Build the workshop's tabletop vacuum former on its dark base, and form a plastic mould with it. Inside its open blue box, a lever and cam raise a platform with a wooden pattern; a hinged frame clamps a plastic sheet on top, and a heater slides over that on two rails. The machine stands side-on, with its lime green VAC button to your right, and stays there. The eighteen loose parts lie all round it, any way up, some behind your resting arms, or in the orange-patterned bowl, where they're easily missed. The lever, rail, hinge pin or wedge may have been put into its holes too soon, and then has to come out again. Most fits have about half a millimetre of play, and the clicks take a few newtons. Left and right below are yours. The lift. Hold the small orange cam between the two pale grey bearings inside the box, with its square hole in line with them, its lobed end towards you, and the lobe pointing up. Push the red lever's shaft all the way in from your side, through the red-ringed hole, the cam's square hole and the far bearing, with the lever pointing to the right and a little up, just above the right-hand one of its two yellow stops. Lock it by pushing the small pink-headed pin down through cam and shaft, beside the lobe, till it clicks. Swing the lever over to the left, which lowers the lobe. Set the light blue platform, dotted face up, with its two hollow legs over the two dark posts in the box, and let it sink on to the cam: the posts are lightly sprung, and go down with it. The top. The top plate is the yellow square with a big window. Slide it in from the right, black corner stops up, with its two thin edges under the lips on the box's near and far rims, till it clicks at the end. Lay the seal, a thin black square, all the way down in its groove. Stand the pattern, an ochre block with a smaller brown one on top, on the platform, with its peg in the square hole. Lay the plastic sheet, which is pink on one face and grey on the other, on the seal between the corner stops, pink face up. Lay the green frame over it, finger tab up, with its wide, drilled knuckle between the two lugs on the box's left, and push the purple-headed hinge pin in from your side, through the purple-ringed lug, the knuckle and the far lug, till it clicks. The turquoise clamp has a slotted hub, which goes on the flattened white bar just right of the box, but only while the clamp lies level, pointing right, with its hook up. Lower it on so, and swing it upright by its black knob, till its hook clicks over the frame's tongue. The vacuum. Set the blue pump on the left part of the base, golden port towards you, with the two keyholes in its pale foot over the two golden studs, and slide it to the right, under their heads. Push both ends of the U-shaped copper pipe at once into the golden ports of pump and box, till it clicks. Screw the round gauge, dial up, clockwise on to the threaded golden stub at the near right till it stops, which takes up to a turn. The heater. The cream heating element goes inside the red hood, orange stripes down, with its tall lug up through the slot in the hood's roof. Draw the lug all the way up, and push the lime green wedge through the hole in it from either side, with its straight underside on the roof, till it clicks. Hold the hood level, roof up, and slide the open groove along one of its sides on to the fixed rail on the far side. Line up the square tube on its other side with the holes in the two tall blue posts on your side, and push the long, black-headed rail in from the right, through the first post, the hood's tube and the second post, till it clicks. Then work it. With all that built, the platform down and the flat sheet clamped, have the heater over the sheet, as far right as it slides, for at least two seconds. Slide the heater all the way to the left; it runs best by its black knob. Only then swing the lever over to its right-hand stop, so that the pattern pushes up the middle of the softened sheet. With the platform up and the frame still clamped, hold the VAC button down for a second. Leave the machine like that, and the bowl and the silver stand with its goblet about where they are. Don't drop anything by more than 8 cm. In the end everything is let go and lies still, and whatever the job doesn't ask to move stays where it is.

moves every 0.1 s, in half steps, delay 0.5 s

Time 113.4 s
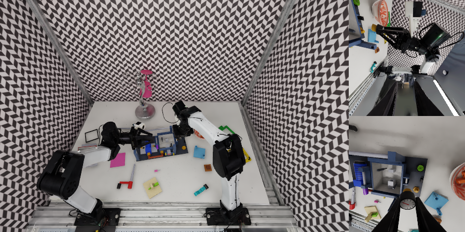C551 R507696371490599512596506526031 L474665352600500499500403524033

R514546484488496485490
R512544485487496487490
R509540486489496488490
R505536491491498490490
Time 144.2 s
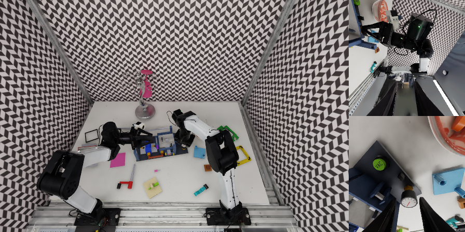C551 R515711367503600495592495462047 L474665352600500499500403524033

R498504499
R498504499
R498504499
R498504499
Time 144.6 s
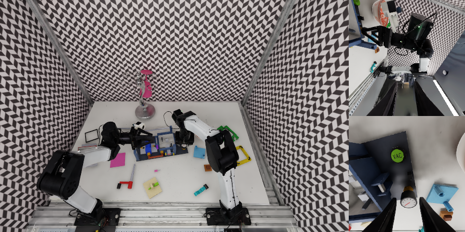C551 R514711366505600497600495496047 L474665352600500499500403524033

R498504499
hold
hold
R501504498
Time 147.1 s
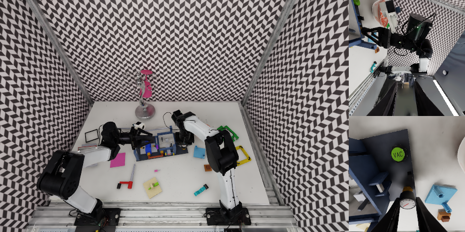C551 R514712366507600497600493499033 L474665352600500499500403524033

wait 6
R498498499499528502500
R498498499499554502500
R498498499499578502500
R498498499499590502500
R498498499499598502500
R500498500499606502500
R500498500499608502500
R498500499499606502500
R498500499499610502500
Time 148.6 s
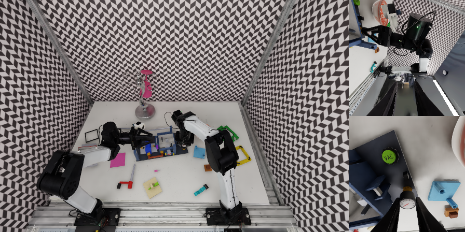C551 R515712366506600496597493479033 L474665352600500499500403524033

R498500499499614502500
R498500499499586502500
R500500500502556501500
R500502500502530501500
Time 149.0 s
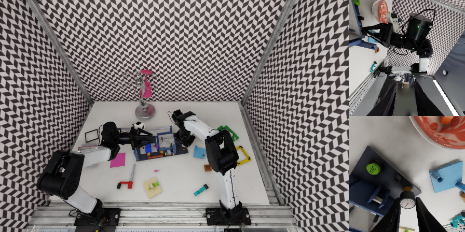C551 R516711366504600494579493439033 L474665352600500499500403524033

R500502500503520499500
R500502500503516499500
R500502500503512499500
R500502500503510499500
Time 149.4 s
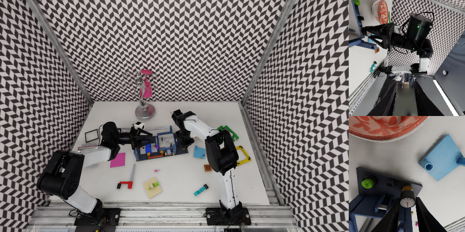C551 R517711366500600493546493411032 L474665352600500499500403524033

R500502500502506501500
hold
hold
hold
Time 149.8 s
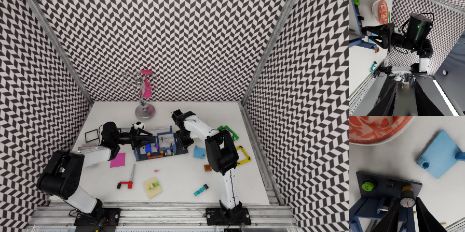C551 R517711366500600493539493408032 L474665352600500499500403524033

hold
hold
hold
hold
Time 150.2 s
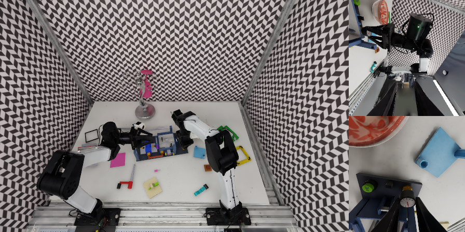C551 R517711366499600493535494407032 L474665352600500499500403524033

R500502500498496499516 L525508496496490507500
R500502500498496499516 L549516492489480513500
R503502497499496497509 L561530483487472525496
R507502492495496496500 L561548476484468535500
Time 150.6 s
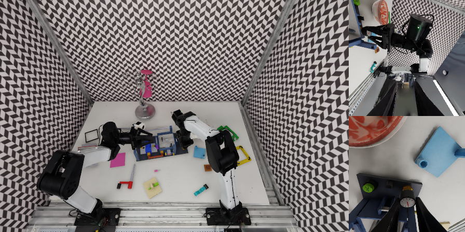C551 R517711366499600494534494406032 L474665352600500499500403524033

R510476491496496494500 L541570478484464545500
R512452489496498494500 L525584477484464552500
R527436490497484497500 L508592471489468557500
R541432491501470498500 L495594465492472561500
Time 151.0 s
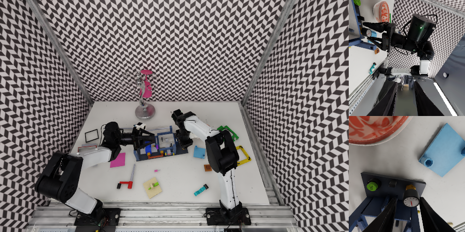C551 R516711367497600496534497406047 L478665351600503503502403526032

R557436488504456499500 L481592457498478563500
R563438490508450501500 L469590454499482565500
R564448486509446499500 L455584451503486565500
R562458481507444498500 L447580450505490565500
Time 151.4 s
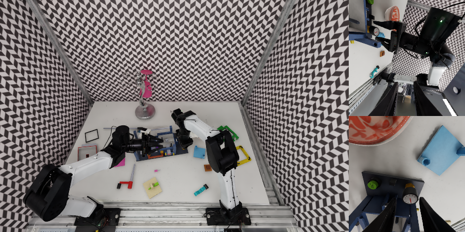C551 R516709367498600495535496406047 L487669345597520515515406531030

R558464480506442496500 L439572450507494566500
R558466480508442496500 L433570449509496566500
R556466479510442497500 L426562449511500565500
R554466478510442497500 L421552454514502564500
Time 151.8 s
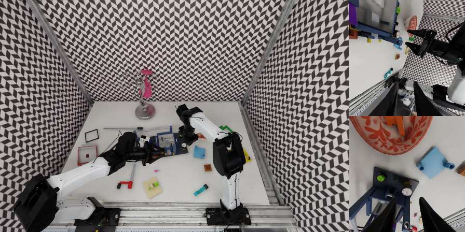C551 R522700367497600499551501414047 L487678337586545523537413533030

R551466480510440495500 L416546456515504562500
R550468479513440494500 L412542459517506563500
R549470474511440493500 L407542462517508563500
R548472476513442494500 L405542463517510563500
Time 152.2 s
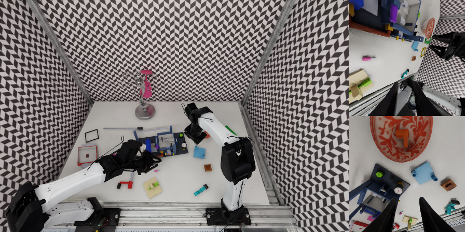C551 R529695365498600502572503430047 L481686328570566526559425530030

R548472478513442492500 L401544468518512563500
R546474476513442492500 L398546469518514563500
R544476477514442490500 L395548473518514565500
R541478478514444490500 L396546477518514563500
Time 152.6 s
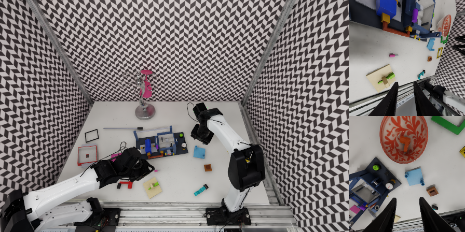C551 R536690362498600507587505452047 L472690321552580530578441522030

R528484486511458493500 L418534487515512549500
R525486488511460493500 L423528491514510545500
R523488489511464493500 L430522495515510541500
R524488487510466495500 L432522494514512541500
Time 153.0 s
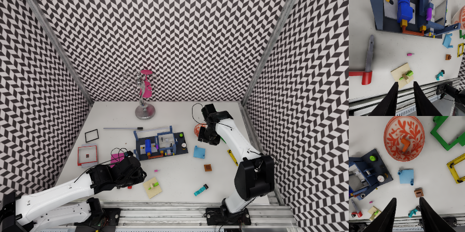C551 R542687358499599512597504476047 L461694316534588535591461511030

R520486492510474495500 L441520494511510536500
R516488495510476497500 L453522501507506528500
R512492496508478496500 L465524505505504523500
R515494494508480496500 L470526507504502520500
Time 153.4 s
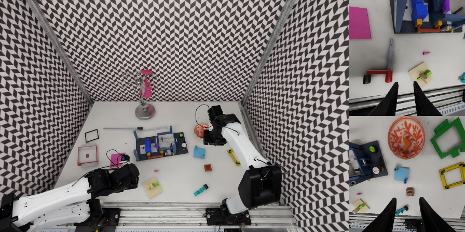C551 R547684355500599516600501497047 L452697313518590540598479503030

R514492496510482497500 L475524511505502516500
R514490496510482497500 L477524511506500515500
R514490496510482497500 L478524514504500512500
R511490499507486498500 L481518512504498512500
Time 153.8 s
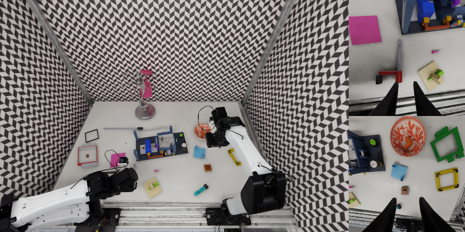C551 R549683352500598519599498510047 L447699313511590543599489497030

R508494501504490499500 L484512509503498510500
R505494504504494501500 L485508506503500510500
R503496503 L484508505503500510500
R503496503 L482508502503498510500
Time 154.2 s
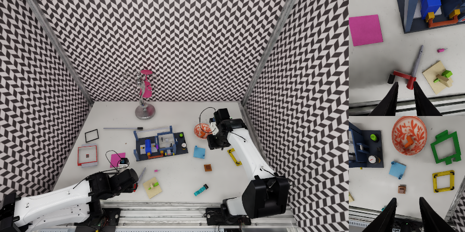C551 R551683351501598522598495518047 L446702313508590543600494495030

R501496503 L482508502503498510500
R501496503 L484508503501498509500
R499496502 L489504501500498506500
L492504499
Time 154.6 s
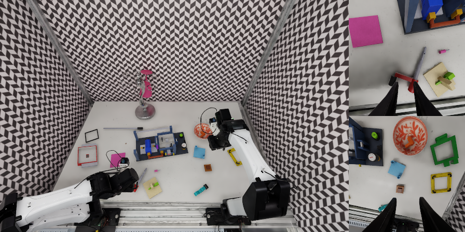C551 R551683350501597523597494523047 L446703314507590544600494495030

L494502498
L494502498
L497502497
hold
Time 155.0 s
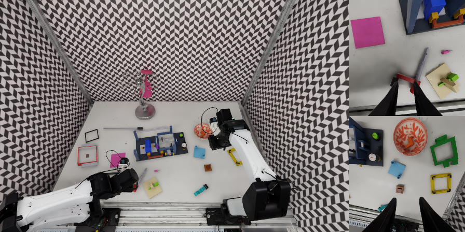C551 R552682351500597524597494523047 L444704314505589545600497495030

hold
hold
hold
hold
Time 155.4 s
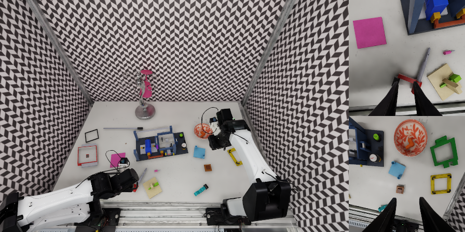C551 R551682351499597524597495523047 L444704314504589545600498496030

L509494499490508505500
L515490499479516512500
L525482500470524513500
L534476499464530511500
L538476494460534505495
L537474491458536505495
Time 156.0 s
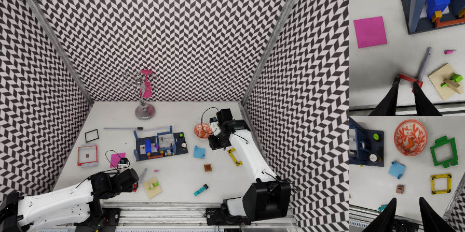C551 R551682351499597524597495523047 L443704314503589545600499496030

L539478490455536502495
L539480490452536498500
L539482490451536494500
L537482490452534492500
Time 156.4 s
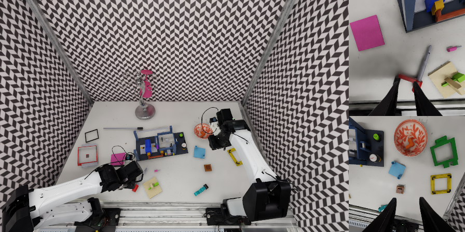C551 R551682351499597524597495523047 L445703316497594533599507488029

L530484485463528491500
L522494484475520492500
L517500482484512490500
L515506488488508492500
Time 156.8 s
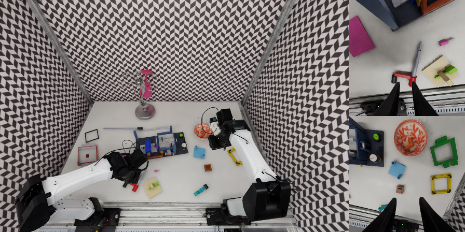C551 R551682351499597524597495523047 L450701318496599514596507473023

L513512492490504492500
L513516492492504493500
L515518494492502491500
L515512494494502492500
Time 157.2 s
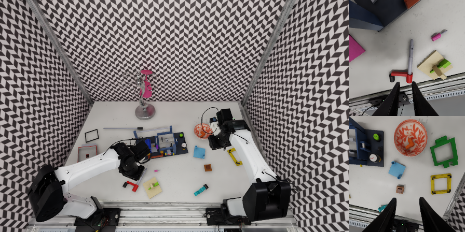C551 R551682351499597524597495523047 L453701318497600499592502462023

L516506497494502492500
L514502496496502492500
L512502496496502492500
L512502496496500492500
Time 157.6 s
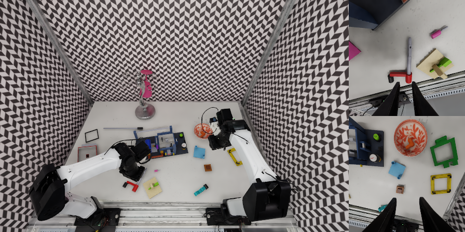C551 R551682351499597524597495523047 L453702317498600497592501460023

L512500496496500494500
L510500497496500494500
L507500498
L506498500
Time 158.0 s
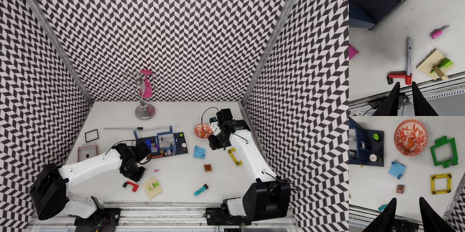C551 R551682351499597524597495523047 L454703317498600496592500460023

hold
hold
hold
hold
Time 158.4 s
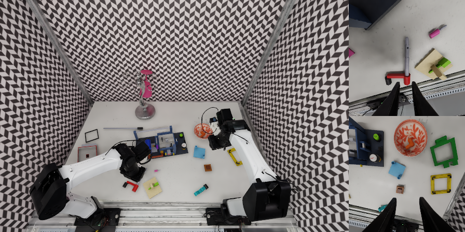C551 R551682351499597524597495523047 L454704317500600495591498460023

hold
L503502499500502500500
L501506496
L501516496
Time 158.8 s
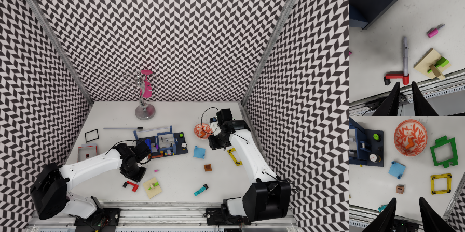C551 R551682351499597524597495523047 L455704317501600494591497460023

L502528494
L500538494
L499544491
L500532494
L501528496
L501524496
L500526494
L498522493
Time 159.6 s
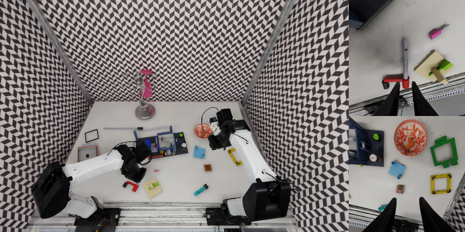C551 R551682351499597524597495523047 L455707317501600494591497460023

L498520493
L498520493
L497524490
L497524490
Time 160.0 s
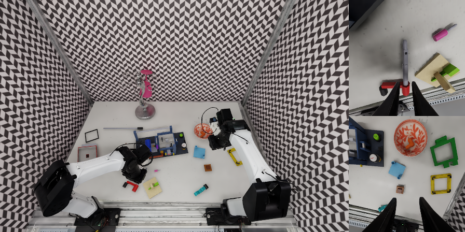C551 R551682351499597524597495523047 L455711317501600494591496460023

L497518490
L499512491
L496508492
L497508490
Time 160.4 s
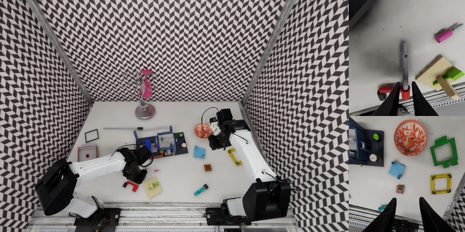C551 R551682351499597524597495523047 L456713317502600494591496460023

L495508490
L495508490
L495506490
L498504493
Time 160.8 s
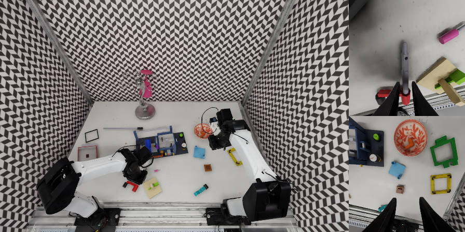C551 R551682351499597524597495523047 L456715317502600494591496460023

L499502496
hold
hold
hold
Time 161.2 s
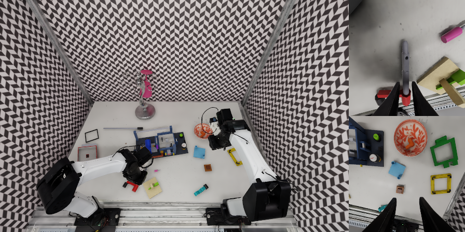C551 R551682351499597524597495523047 L455715316501600494591496459023

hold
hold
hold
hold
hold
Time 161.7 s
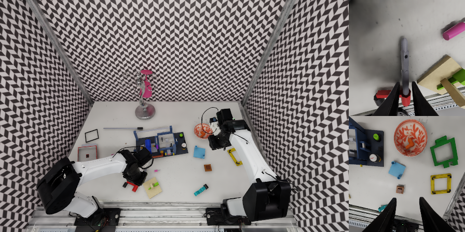C551 R551682351499597524597495523047 L455716316501600494591497459023

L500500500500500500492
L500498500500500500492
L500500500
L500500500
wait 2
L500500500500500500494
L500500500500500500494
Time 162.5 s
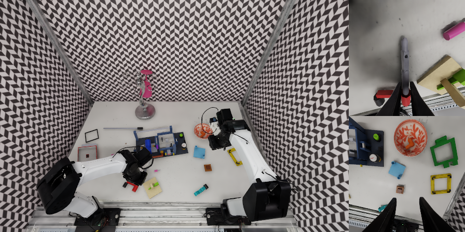C551 R551682351499597524597495523047 L455716316501600494591497459016

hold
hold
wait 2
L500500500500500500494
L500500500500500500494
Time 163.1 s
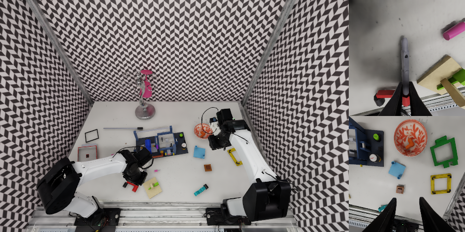C551 R551682351499597524597495523047 L455716316501600494591497459012

L500500500500500500495
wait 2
L500482500
L498464499
L498446499
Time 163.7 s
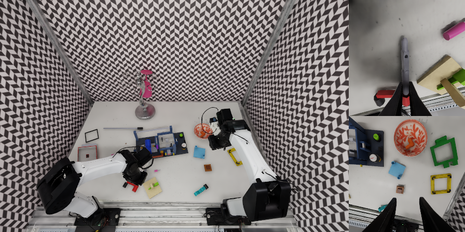C551 R551682351499597524597495523047 L455716316501600494591497459011

L501432503
L503444503
L498466499
L496482494
L497486497
L500486500
L501486503
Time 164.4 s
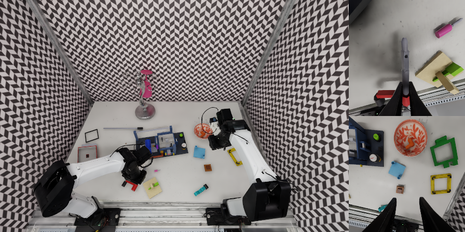C551 R551682351499597524597495523047 L455710316501600494591496459012

L503486503
L504488506
L503492503
hold
